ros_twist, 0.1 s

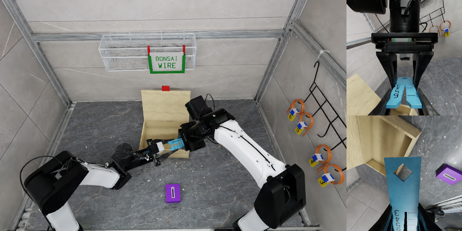R 304 -94 219, 24 43 -87, -85 -34 -40, 38. L 284 -56 227, 32 -94 11, -85 -34 -40, 37. Camera -129 -58 885, 65 0 -76, -1 -100 -1

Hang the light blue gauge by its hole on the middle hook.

right_twist: {linear: {x: 0.000, y: 0.000, z: 0.000}, angular: {x: 0.00, y: 0.00, z: 0.00}}
right_gripper: {position: 0.000}
left_twist: {linear: {x: 0.000, y: 0.000, z: 0.000}, angular: {x: 0.00, y: 0.00, z: 0.00}}
left_gripper: {position: 0.057}
